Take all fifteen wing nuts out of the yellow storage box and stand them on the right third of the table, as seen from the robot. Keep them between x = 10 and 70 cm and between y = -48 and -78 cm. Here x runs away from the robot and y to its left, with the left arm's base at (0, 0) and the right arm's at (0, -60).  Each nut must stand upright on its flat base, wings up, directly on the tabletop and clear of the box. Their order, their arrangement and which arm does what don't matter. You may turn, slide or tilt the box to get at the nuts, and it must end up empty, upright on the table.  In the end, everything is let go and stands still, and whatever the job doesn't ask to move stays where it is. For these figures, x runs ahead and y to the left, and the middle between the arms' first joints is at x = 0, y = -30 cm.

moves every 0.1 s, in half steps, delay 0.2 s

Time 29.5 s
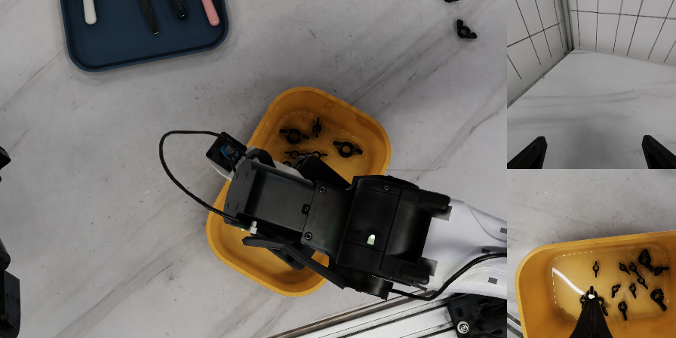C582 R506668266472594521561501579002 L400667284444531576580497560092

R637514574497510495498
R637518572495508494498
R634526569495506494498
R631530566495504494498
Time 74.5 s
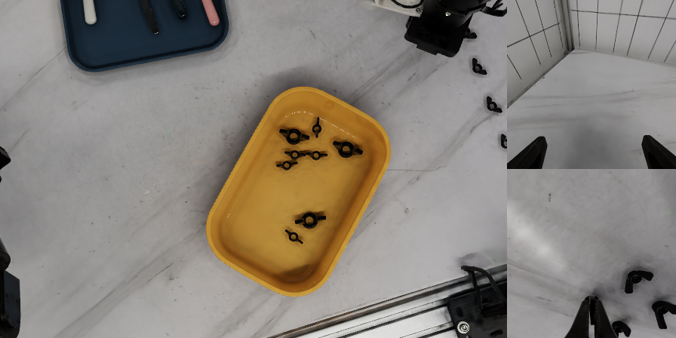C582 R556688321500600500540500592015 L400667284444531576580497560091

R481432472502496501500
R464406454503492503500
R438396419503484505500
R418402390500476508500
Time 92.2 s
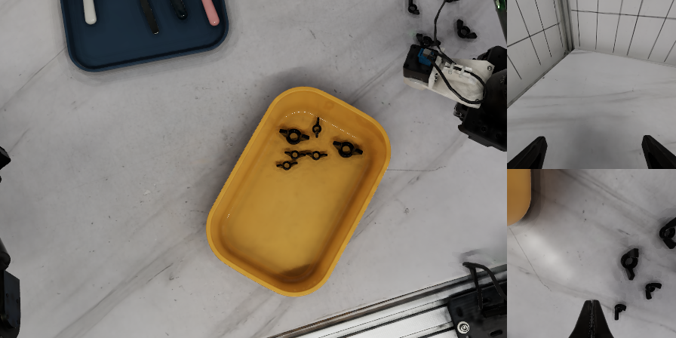C582 R564681293485599508539499592003 L400667284444531576580497560091

R496540501498492508498
R495534496496494507498
R494528492494496507498
R496524486494498507498
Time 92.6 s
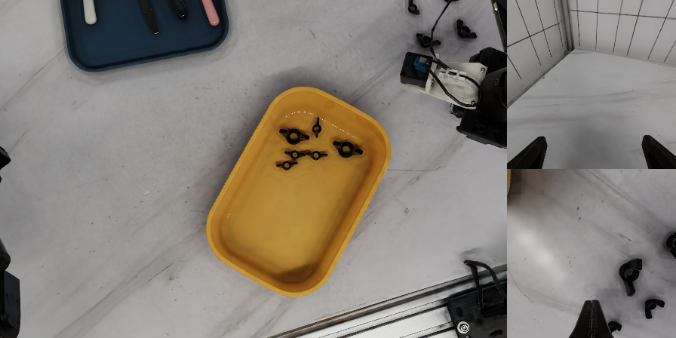C582 R564686296484598510533496594003 L400667284444531576580497560091

R496522484492498506498
R497522482490498505498
R496520484490498505498
R498518485493500504498
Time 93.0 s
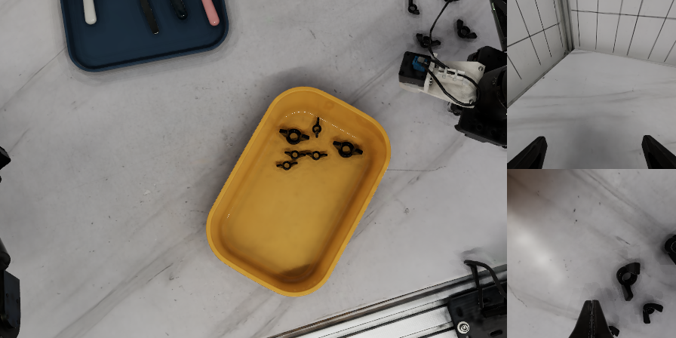C582 R564687296483598511532496594003 L400667284444531576580497560091

R499512489495500503498
R499504496
hold
R499498502500500500524
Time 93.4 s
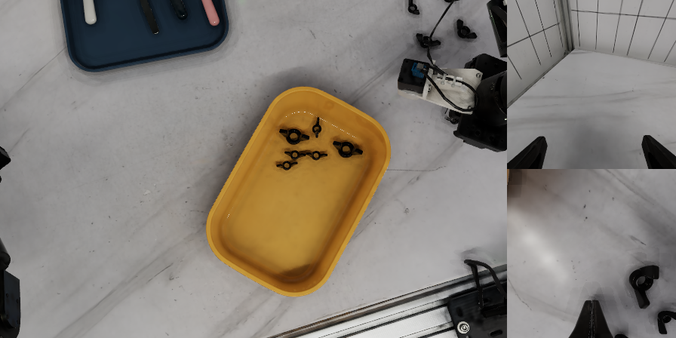C582 R563689294481598507532500595003 L400667284444531576580497560091

R499498502500500500524
R498480499500500500517
R498462499
R478428496501492496500
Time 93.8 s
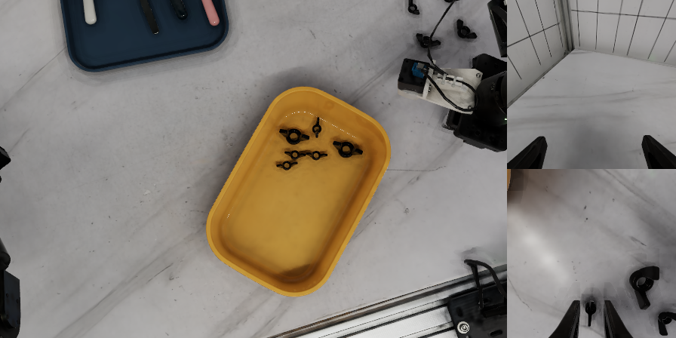C582 R563689294481598507532500595025 L400667284444531576580497560091

R460398488504482495500
R419394472508458488500
R396406450506440479500
R379444437507428471500
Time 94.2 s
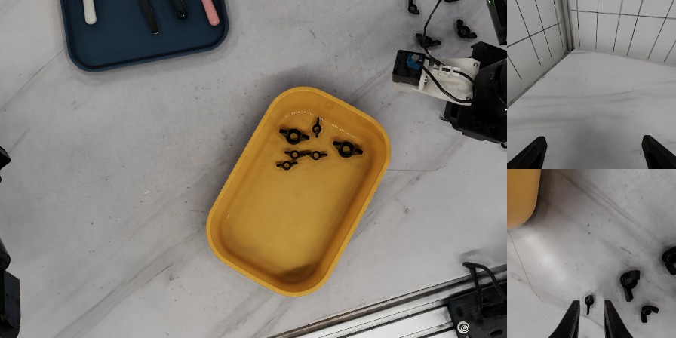C582 R558680295480598508525497597025 L400667284444531576580497560091

R377470437512424466500
R390500449514432467500
R401510460517442472500
R430510482516462480500
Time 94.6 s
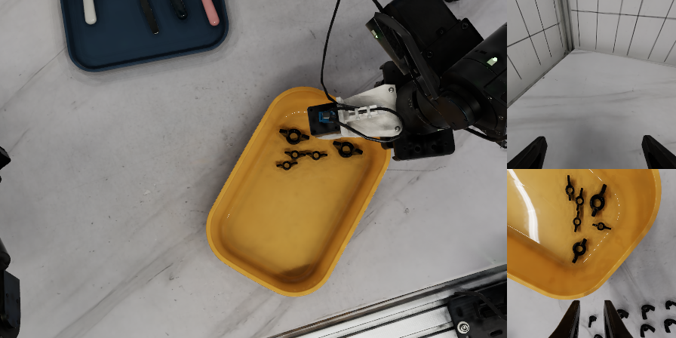C582 R534670286486599506483492598025 L400667284444531576580497560091

R448506493516476488500
R474498503512488493500
R487494509512494495500
R494490513509498498500
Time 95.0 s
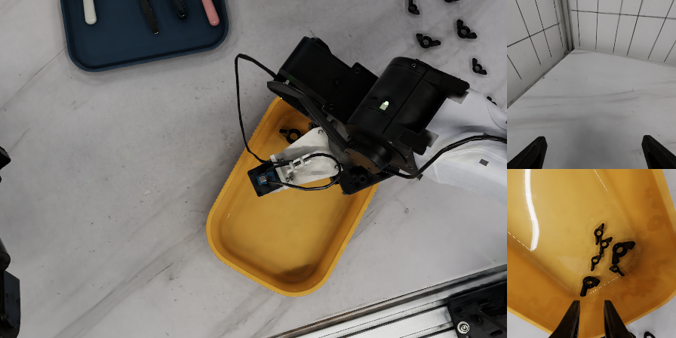C582 R522674280494600507461491591025 L400667284444531576580497560091

R495490511509498498500
R493490508507498498500
R493490508507500498500
R496492507
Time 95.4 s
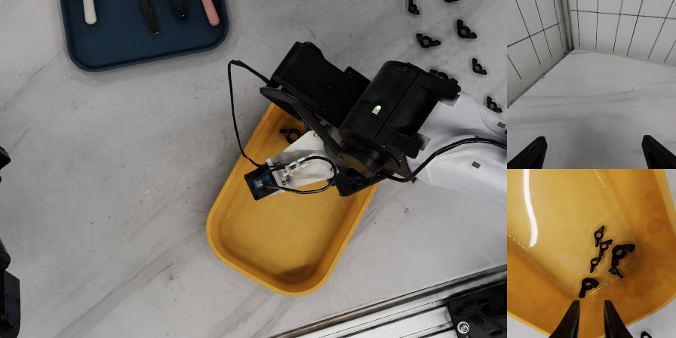C582 R522674281495599508459490591025 L400667284444531576580497560091

hold
hold
hold
hold
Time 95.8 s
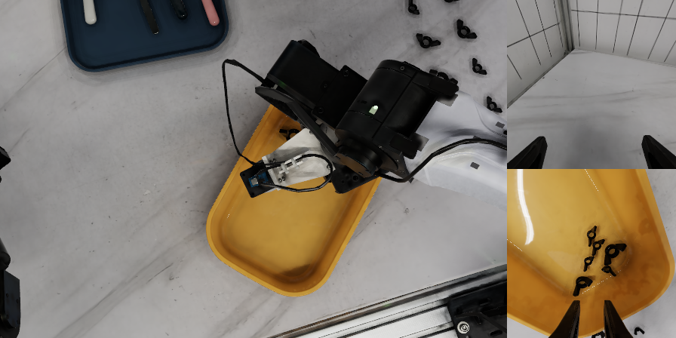C582 R521673282495599511459487590025 L400667284444531576580497560091

hold
R499514496
R502530494
R502556492
R504578493
R501576496
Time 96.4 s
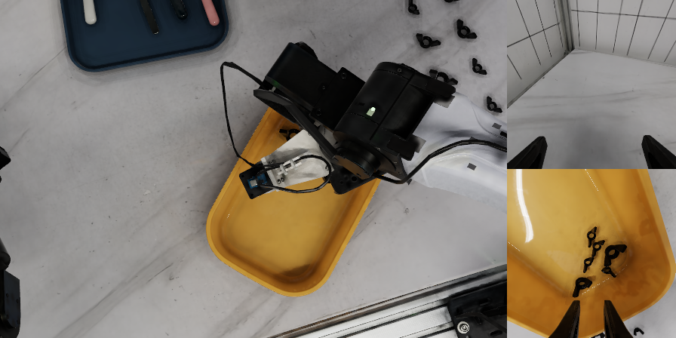C582 R521674282495599512458487590025 L400667284444531576580497560091

R496564501
R493542504504502507500
R494532505502502507500
R498522501
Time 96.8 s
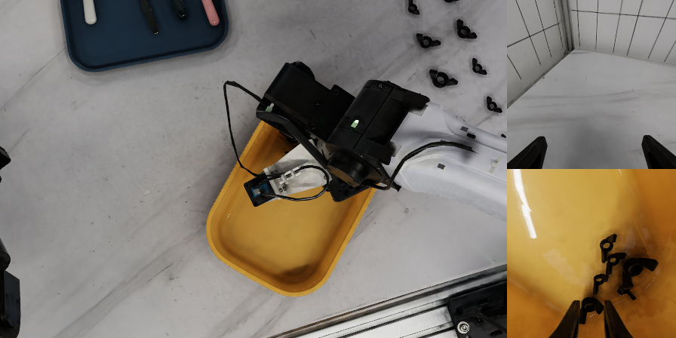C582 R522685280497599510458490590025 L400667284444531576580497560091

R500518500
R503516497
R506514495
R507512496
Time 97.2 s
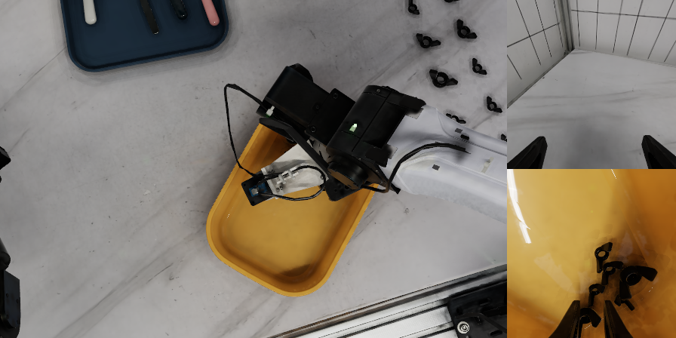C582 R521687281495599512458487590025 L400667284444531576580497560091

R508512494
R508512494
R507510496
R502506499
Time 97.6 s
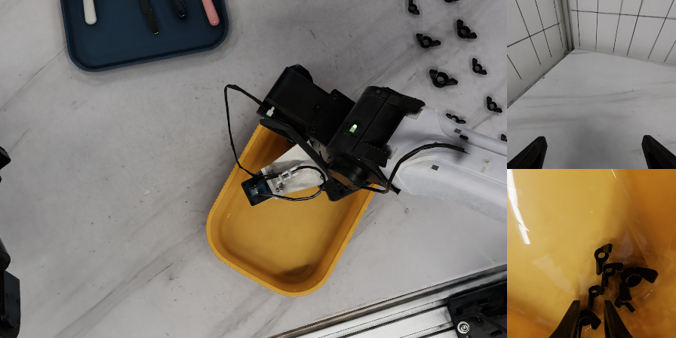C582 R521688281495599512458487590025 L400667284444531576580497560091

hold
hold
hold
R501500498500500500475
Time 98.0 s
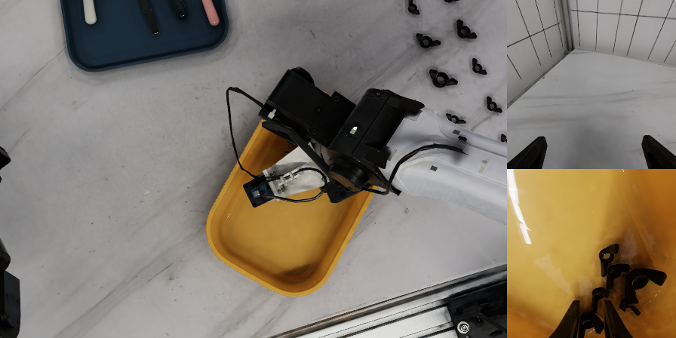C582 R521688281495599511458488590025 L400667284444531576580497560091

R501500498500500500475
R501498498501500498490
R502496501
R502480501
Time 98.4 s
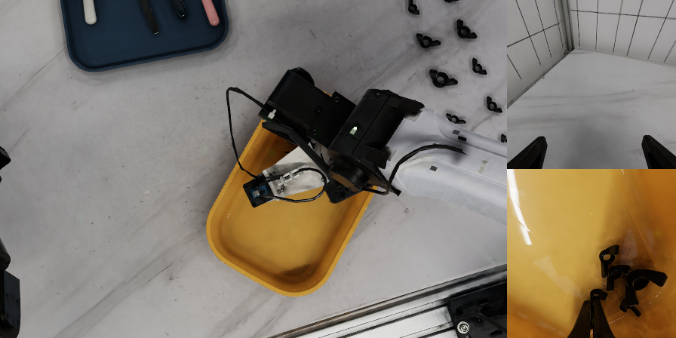C582 R521689281495599511459488590005 L400667284444531576580497560091

R502462501
R502424501
R499390504
R499382502
R504394499
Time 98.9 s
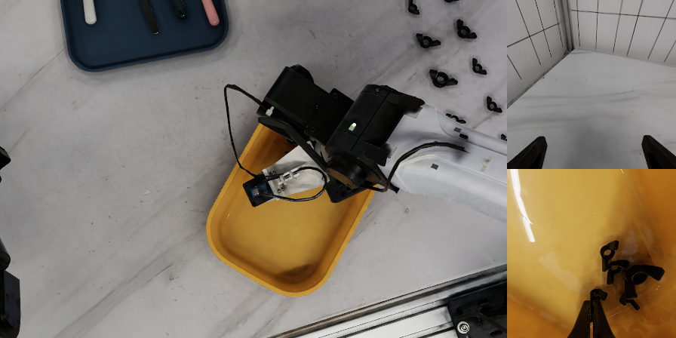C582 R521685281496599510459489590005 L400667284444531576580497560091

R515434492
R517464491
R512476493
R507476498
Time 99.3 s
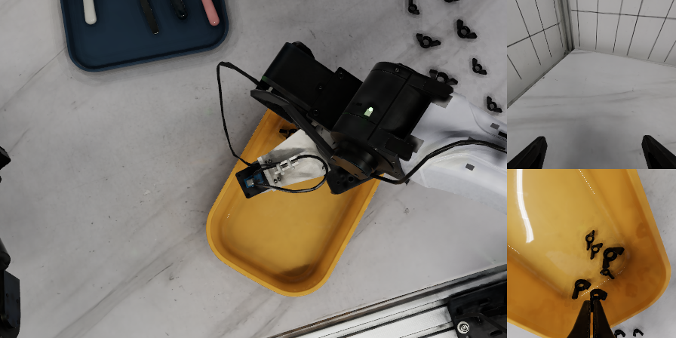C582 R520673281495599511459488590005 L400667284444531576580497560091

R502476501
R499474502505500504496
R499476504505500506496
R497480503505500506496
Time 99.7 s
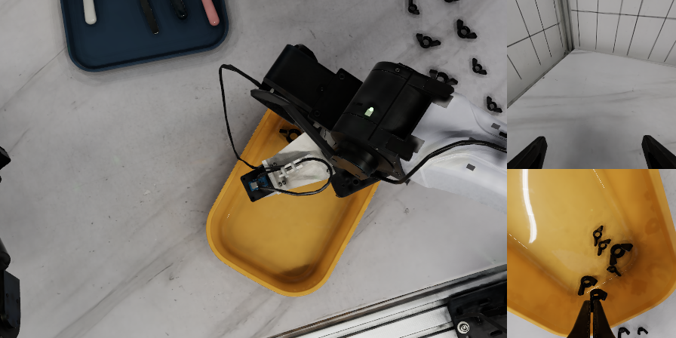C582 R522673280497599510459490591005 L400667284444531576580497560091

R499490504
hold
hold
hold
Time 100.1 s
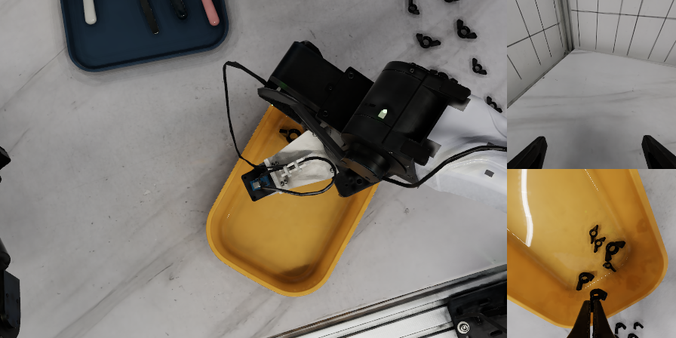C582 R521669281494599512459487590005 L400667284444531576580497560091

R516500501501504498496
R535498502501508498496
R575496499499520498496
R613498498497532497496
R648508494495548496496
R661516491493558496496
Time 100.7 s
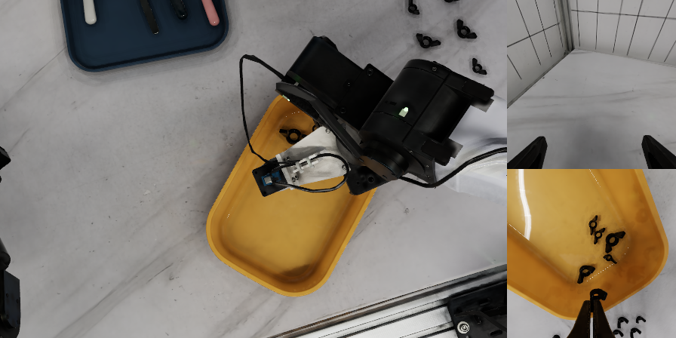C582 R527668281494599513464486592005 L400667284444531576580497560091

R665536490493564496496
R662552489491566495496
R633576489492554498496
R602590493494542498496
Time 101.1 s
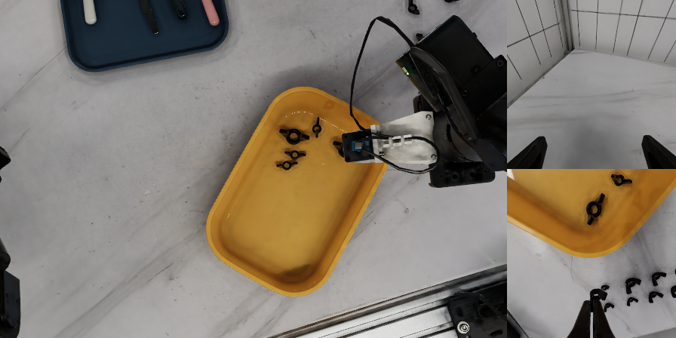C582 R553669282498599513495487599005 L400667284444531576580497560091

R556588500498522501496
R527578508503508503496
R506556514505498504496
R499546512503496503496
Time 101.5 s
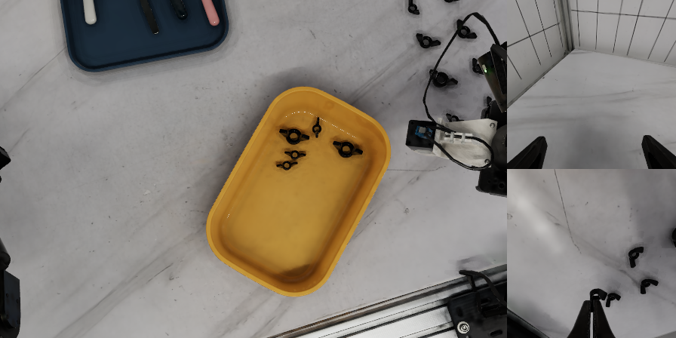C582 R571681279504600507520492598005 L400667284444531576580497560091

R495534509501496502496
R497530503
R499524498
R499520496
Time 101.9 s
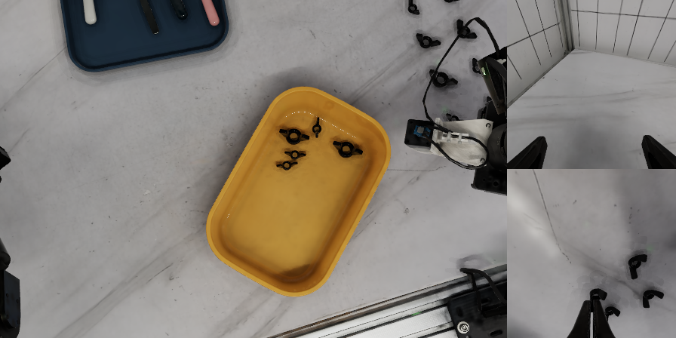C582 R571686281503599510520489597005 L400667284444531576580497560091

R500518494
R502518492496496501496
R503518490496496501496
R500514492
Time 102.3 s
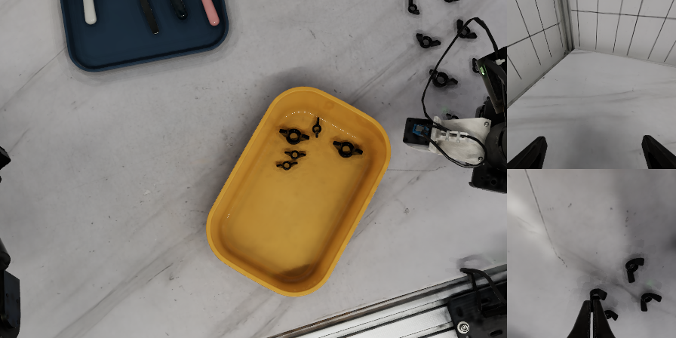C582 R571687282503599511520488597005 L400667284444531576580497560091

R499508496
R498504499
hold
hold
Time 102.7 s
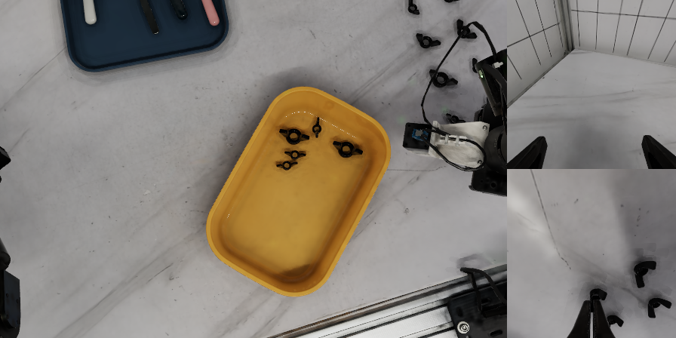C582 R571689281502599510519490598005 L400667284444531576580497560091

hold
hold
R501498498498500499521
R501498498500500500521
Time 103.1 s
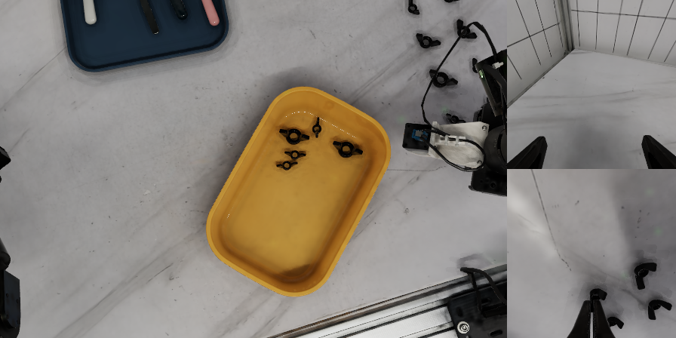C582 R571689281502600510518490598005 L400667284444531576580497560091

R498482499500500500515
R496464501
R476432503501502502500
R456404508504504507500
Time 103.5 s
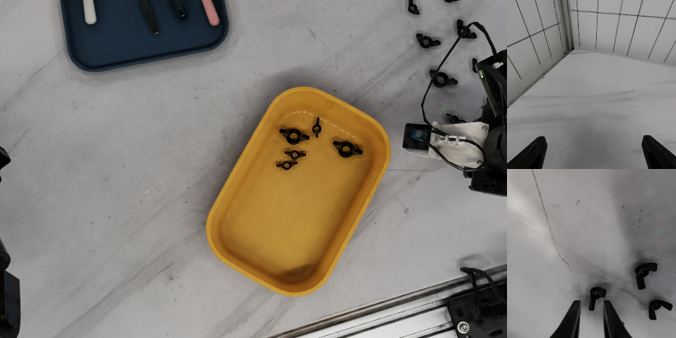C582 R571689280502600509518491598024 L400667284444531576580497560091

R414400508506510514500
R387410502504518522500
R365438500502524528500
R355458505502532530500
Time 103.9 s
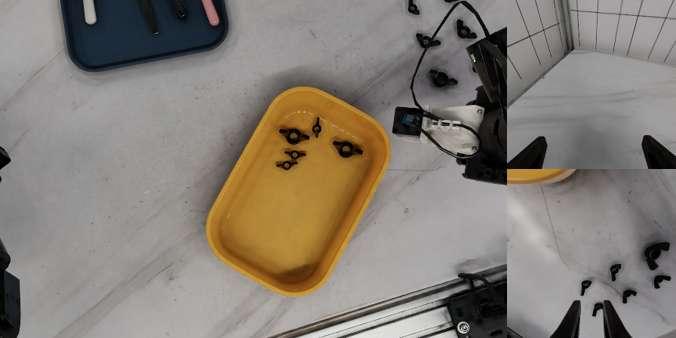C582 R562676284497599514518487598024 L400667284444531576580497560091

R349480512505536533500
R339486523510536536500
R345490531515534536500
R351490537515532534500
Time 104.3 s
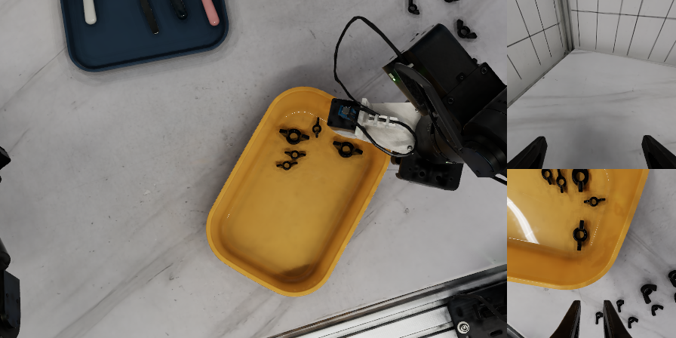C582 R541672282488598514526489596024 L400667284444531576580497560091

R380490538515526527500
R404488534514522523500
R439482530514518517500
R460478524513512512500
